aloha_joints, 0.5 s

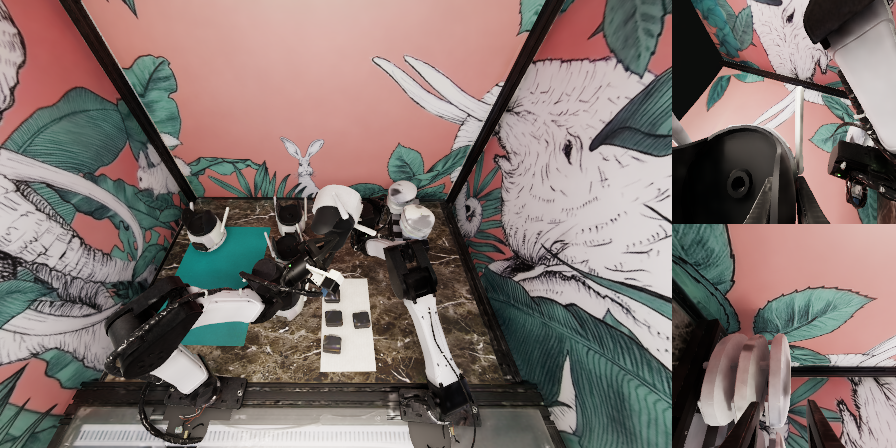R joints 23 149 103 45 52 -88, 637 -187 116, 86 -51 -1, 1 -1 100, 35. L joints -41 95 36 77 11 76, 316 -15 276, 57 -76 31, 3 -36 -93, 16. Camera -56 -34 795, 64 3 -77, 6 -100 1
[-0.714, 1.657, 0.637, 1.345, 0.190, 1.331, 0.17, 0.398, 2.592, 1.798, 0.782, 0.904, -1.544, 0.36]

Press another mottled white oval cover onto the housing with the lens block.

[-0.714, 1.657, 0.637, 1.345, 0.190, 1.331, 0.00, 0.389, 2.609, 1.827, 0.768, 0.895, -1.541, 0.35]
